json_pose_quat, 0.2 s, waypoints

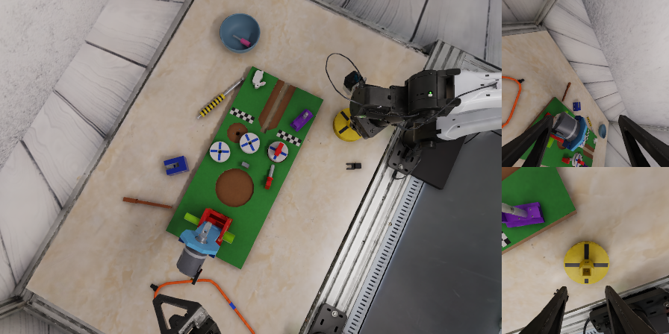R 164 -259 89, 16 -7 -98, -44 -90 0, 53. L 358 291 311, 91 -7 -42, 33 -49 80, 89. Camera 318 72 845, 6 -12 -99, -89 -46 0
{"right": {"position": [0.164, -0.259, 0.089], "rotation": [0.018, 0.970, -0.225, 0.086], "gripper": 0.053}, "left": {"position": [0.358, 0.291, 0.311], "rotation": [0.296, 0.736, 0.408, 0.451], "gripper": 0.089}}

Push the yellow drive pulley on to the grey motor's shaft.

{"right": {"position": [0.171, -0.259, 0.074], "rotation": [0.016, 0.971, -0.222, 0.088], "gripper": 0.052}}
